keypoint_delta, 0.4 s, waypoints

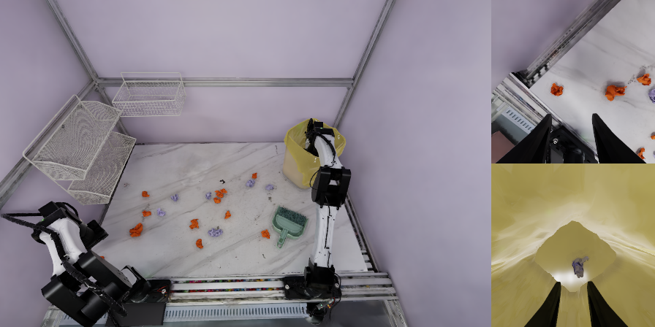R 311 809 656, 0 98 19, 99 2 -11, 34. L -525 777 258, -15 98 13, 65 0 76, 52. Camera 897, 1 78 63, 100 -2 0

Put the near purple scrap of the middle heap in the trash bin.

R502389481496481553487485559 L500500500504500503498500497
